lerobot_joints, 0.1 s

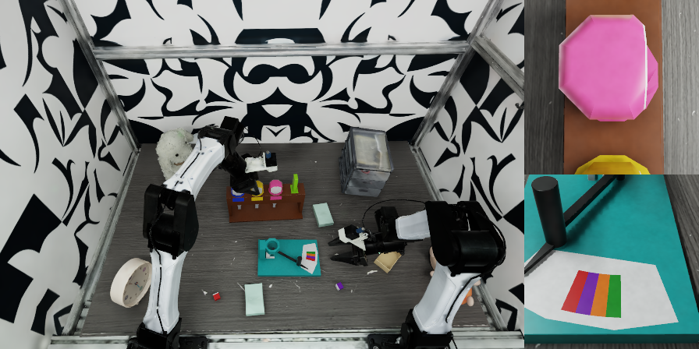R joints 0 109 41 -20 -66 -87, 263 -155 35, 2 91 -41, 100 -2 1, 45. L joints -17 128 120 -68 29 67, 432 82 149, 2 -51 -86, -100 -4 -1, 53. Camera -124 68 889, 63 -1 -78, -1 -100 0
{"right_j1.pos": -0.4, "right_j2.pos": 109.4, "right_j3.pos": 41.5, "right_j4.pos": -19.6, "right_j5.pos": -65.8, "right_j6.pos": -86.7, "right_grip.pos": 49, "left_j1.pos": -17.0, "left_j2.pos": 127.6, "left_j3.pos": 120.0, "left_j4.pos": -68.4, "left_j5.pos": 28.6, "left_j6.pos": 66.8, "left_grip.pos": 59}

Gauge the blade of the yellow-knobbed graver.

{"right_j1.pos": -0.4, "right_j2.pos": 109.4, "right_j3.pos": 41.5, "right_j4.pos": -19.6, "right_j5.pos": -65.8, "right_j6.pos": -86.7, "right_grip.pos": 51, "left_j1.pos": -17.2, "left_j2.pos": 125.5, "left_j3.pos": 119.2, "left_j4.pos": -67.0, "left_j5.pos": 27.4, "left_j6.pos": 65.9, "left_grip.pos": 60}
